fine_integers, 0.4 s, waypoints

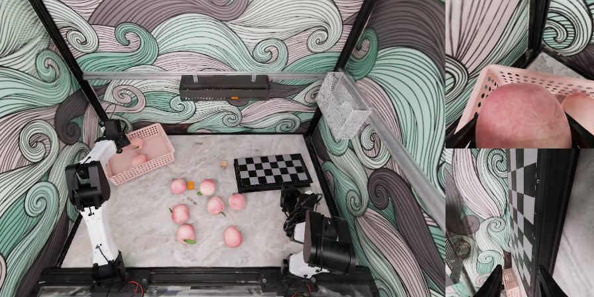R 338 -337 83, 94 9 -33, -32 -3 -95, 37. L 576 478 114, 54 51 -67, 67 -74 -3, 77. Camera -124 -68 902, 65 0 -76, 0 -100 0
33796,-33721,8291,-14989,13692,-9704,3686,57635,47810,11361,-24438,-9189,-10808,7693

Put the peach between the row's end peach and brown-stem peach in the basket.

33791,-33718,8285,-14989,13693,-9702,3638,59549,49674,4236,-23713,-9353,-11687,7158
